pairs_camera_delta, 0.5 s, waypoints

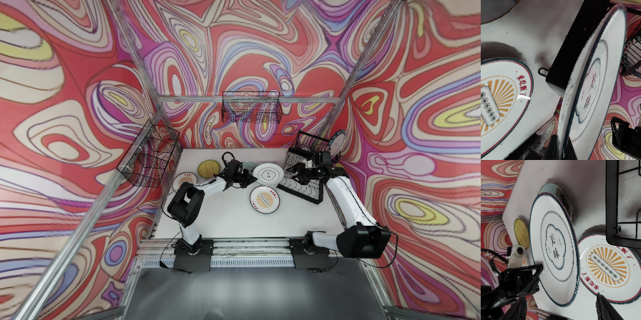R 279 77 779, -54 9 83, 58 76 30, 60. L 91 119 859, 86 13 50, 37 -82 -43, 5. Camera 892, 0 -64 -77

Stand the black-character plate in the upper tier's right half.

R: position x=-5 y=+21 z=+4 rotation rx=-5.7 ry=-1.5 rz=-0.7 grip=-1 | L: position x=-1 y=+2 z=+0 rotation rx=-0.3 ry=-0.5 rz=+0.3 grip=-5
